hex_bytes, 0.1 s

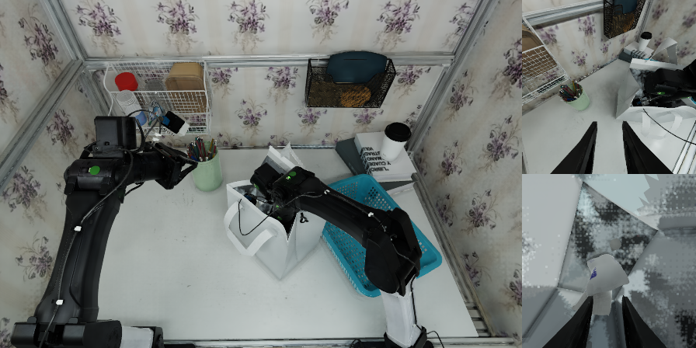R 54 764 469, -2 98 22, 38 -19 90, 36. L -172 517 485, 55 54 63, 76 -1 -65, 30. Camera 886, 0 76 65, 100 0 0

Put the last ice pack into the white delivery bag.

7FF8147B17FD7F07E09AB800800800800800800A9F
